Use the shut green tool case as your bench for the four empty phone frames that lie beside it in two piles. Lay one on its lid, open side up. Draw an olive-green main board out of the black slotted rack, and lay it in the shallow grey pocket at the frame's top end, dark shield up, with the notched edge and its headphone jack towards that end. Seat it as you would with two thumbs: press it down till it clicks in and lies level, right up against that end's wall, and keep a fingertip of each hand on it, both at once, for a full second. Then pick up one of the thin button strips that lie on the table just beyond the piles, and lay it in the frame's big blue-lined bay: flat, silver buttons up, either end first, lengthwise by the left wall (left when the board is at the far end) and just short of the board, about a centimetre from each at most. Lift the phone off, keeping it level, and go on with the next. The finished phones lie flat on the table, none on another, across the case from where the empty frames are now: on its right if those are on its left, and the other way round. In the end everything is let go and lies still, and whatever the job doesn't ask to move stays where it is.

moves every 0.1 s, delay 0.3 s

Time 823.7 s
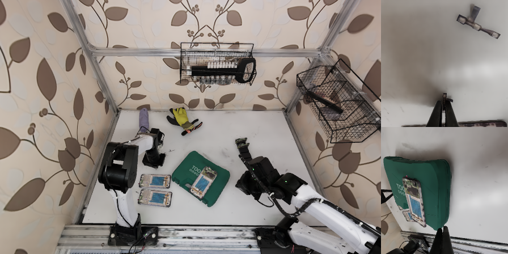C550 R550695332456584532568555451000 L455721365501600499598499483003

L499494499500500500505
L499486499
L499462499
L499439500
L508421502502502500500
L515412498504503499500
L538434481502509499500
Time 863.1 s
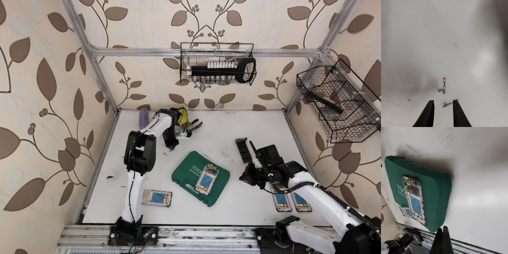C550 R555695340451583525574555461000 L472713392499600499533499406022

L500502501
L499503500
L499503500
L499503500
L499510500
L499518499
L499523499
L499527497499499501500
L499525498
L499524499
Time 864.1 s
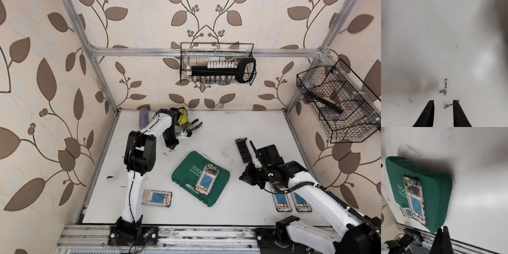C550 R555695340450583525573556461000 L472713392499600500533500406022

L499521498
L498518497
L498517496497499501500
L498517495497499501500
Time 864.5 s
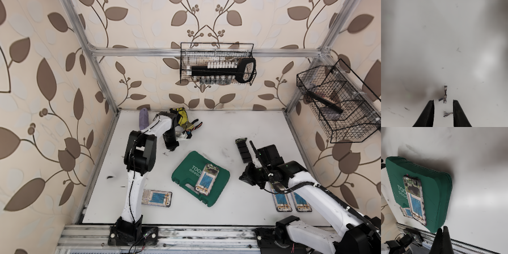C550 R555695340450583525573556461000 L472717392500600501533501406022

L497516495497499502500
L497516495497499502500
L498514495497499502500
L498509497
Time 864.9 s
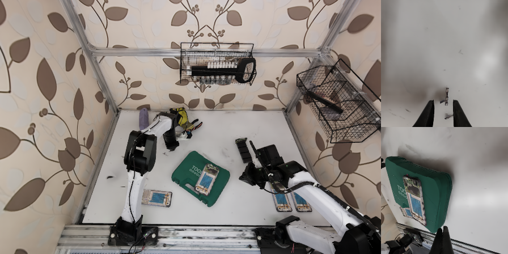C550 R555695340450583525573555461000 L472717393500600502533501406022

L499503499
hold
hold
L499502500
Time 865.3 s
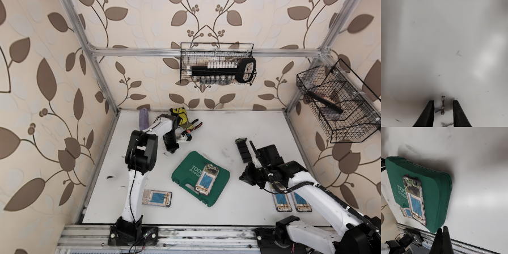C550 R555695340450583525573555461000 L472721391499600498533499406022

L499503500
L499503500
L499503500
L499503500500500500495
L499503500500500500495
L499503499500500500490
L500503498500500500491
L499503498499500500492
L499503498499500500495
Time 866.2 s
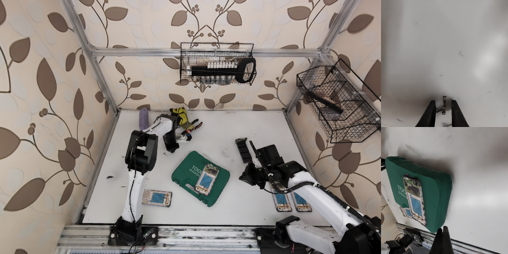C550 R555695340450583525573555461000 L472721392499600499533500406017

L499503499499500501495
L499503499
L499503499
L499503499
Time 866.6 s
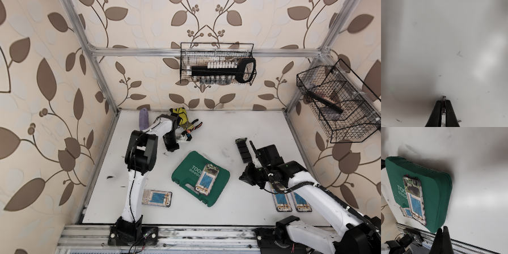C550 R555695340450583525573555461000 L472721392499600499533500406004

L499503499
L499495499499500501505
L499487499
L499463499
L500440499
L506421495501497499500
L512414487501494499500
L528434462500485499500
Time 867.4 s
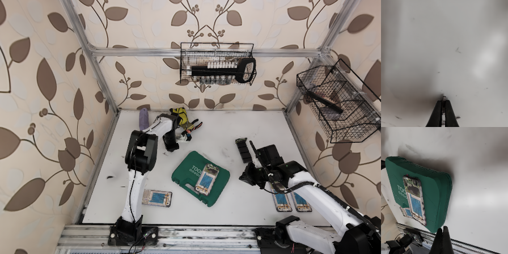C550 R555695340450583525573555461000 L472719391498600498533499406003

L544448443500478499500
L555462432501471499500
L559469434503467498500
L557475441504463497500
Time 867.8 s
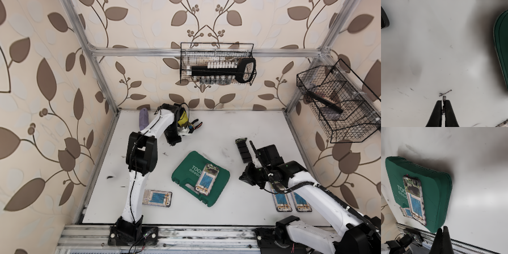C550 R555695340450583525573555461000 L477704388497600497540499409003

L555477446506461497500
L557477448507460496500
L559476447507459495500
L542486463506468495500
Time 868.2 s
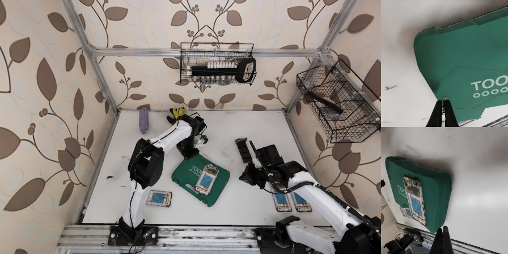C550 R555695340450583525573555461000 L496701365494600494561499421003

L524496481506475494500
L508500497505483494500
L503497506505489494500
L506490508505494493500
